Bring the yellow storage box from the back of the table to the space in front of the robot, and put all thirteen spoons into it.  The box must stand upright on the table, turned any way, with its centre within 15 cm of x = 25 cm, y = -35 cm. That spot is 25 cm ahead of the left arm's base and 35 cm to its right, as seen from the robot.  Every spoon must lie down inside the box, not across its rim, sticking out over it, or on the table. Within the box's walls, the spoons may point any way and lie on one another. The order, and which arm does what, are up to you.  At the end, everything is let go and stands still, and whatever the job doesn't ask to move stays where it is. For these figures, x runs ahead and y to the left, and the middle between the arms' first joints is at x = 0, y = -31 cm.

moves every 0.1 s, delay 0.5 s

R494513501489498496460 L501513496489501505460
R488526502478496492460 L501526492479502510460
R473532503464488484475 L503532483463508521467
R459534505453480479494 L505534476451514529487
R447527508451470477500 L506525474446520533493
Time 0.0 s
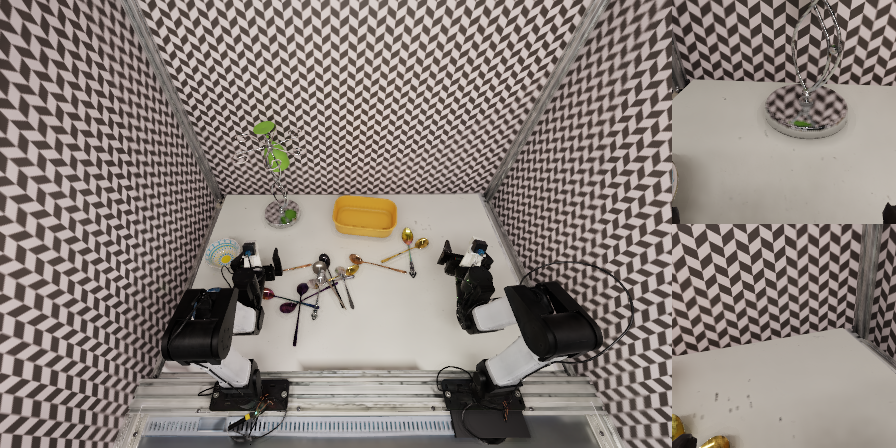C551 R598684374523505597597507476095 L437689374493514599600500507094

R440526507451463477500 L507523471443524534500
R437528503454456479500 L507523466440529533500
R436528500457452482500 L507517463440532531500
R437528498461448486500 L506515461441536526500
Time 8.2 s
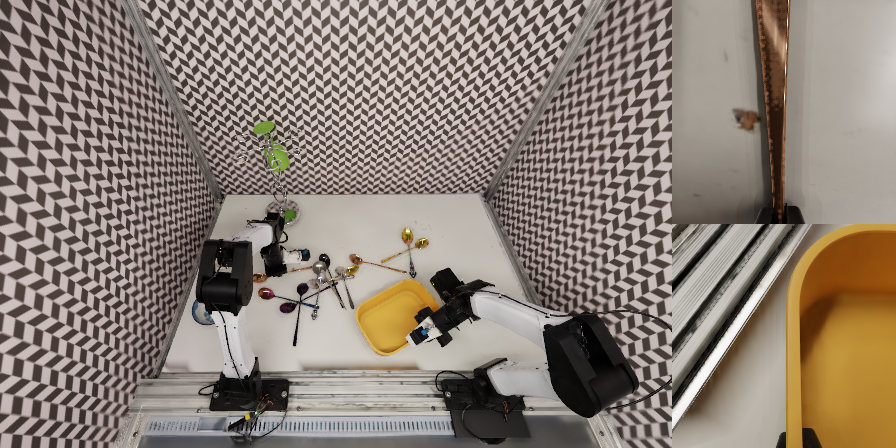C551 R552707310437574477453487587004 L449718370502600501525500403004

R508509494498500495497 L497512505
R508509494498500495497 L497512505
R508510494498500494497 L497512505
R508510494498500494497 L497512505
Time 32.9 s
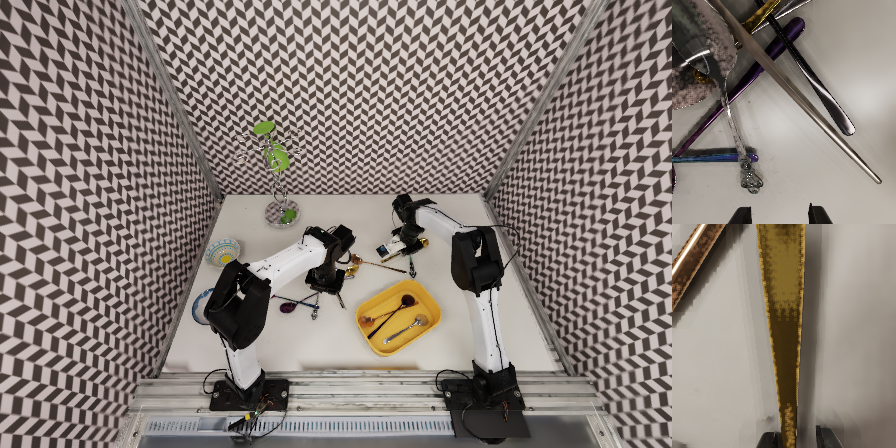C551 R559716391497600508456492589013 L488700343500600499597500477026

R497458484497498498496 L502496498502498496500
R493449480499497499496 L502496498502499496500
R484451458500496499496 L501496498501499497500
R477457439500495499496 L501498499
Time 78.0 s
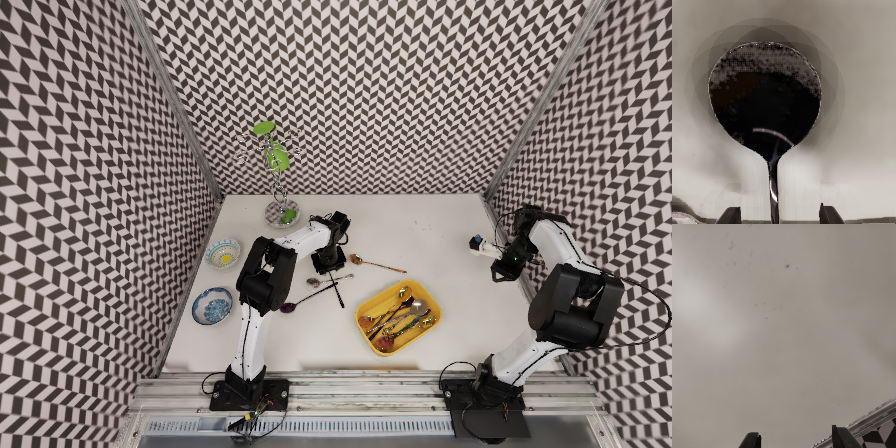C551 R622690352502600502565497576034 L492716368504600505594495535035

L495505491494499502495
L492488485491499503500
L493468485491499503500
L494450487492499502500
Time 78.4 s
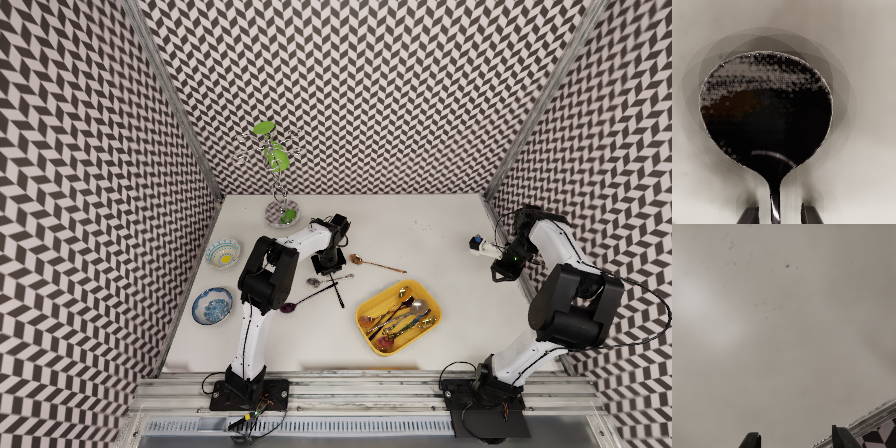C551 R622690352502600502565497576034 L492718368503600505594496535012

L510433491498508499496
L523423489502516497496
L541438473502530498496
L553459458501542499496
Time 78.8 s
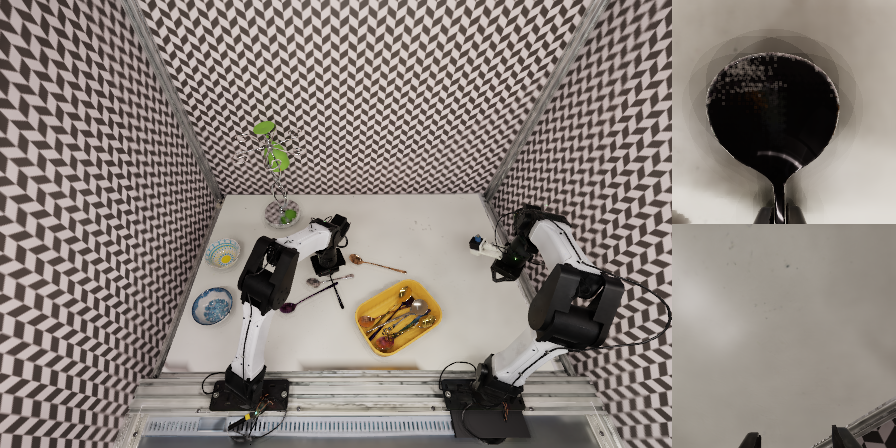C551 R622690352502600502565497576034 L491717366500600502594499535005

L556480448498548502496
L556488449498549504496
L556488455499548503496
L556493458500547504496
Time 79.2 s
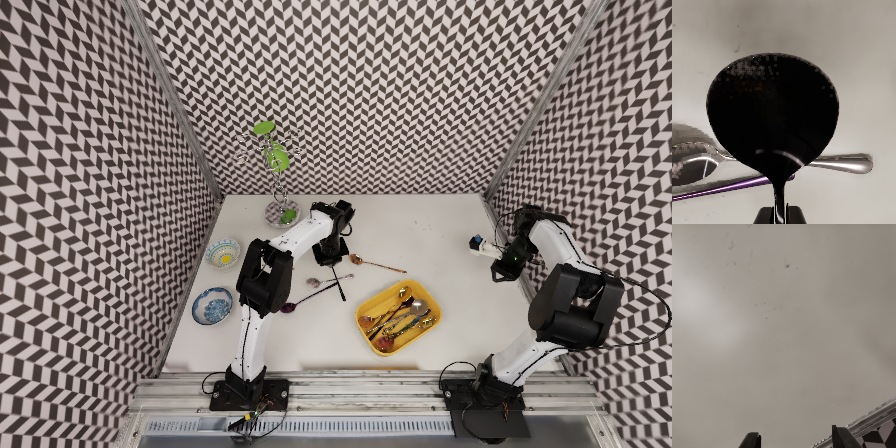C551 R622690352502600502565497576034 L496699367502600504596497528005

L557503458500546504496
L559508459500544504496
L554516464500537503496
L549522468500531503496
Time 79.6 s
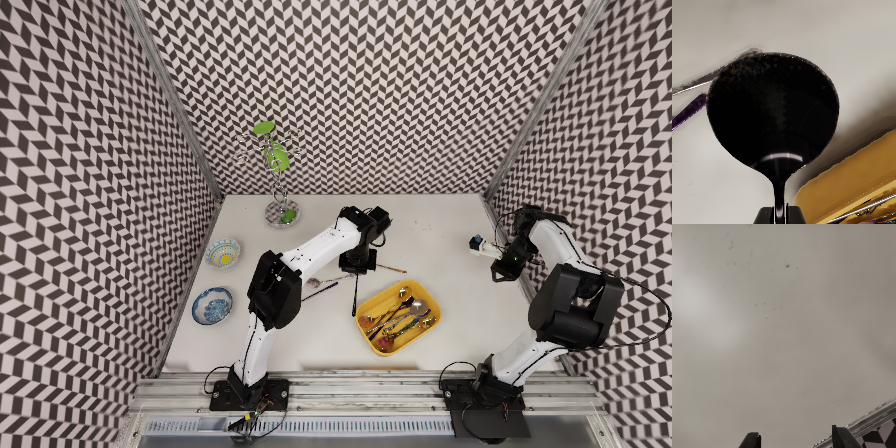C551 R622690352502600502565497576034 L516689352505600505598496481005

L531524477499522504496
L521522486499515504496
L508515495499509503496
L502510501499505502496
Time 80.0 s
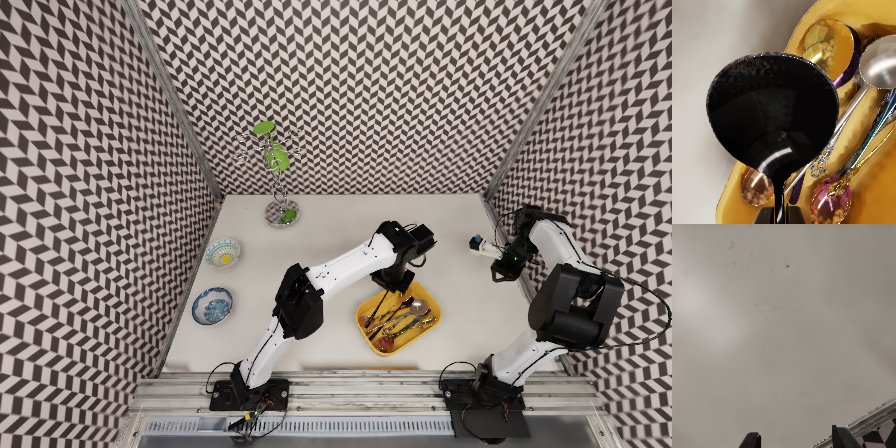C551 R622690352502600502565497576034 L542687337509599506576497435005

L500507502499503502496
L500507502499502502496
L500507502
L500508502
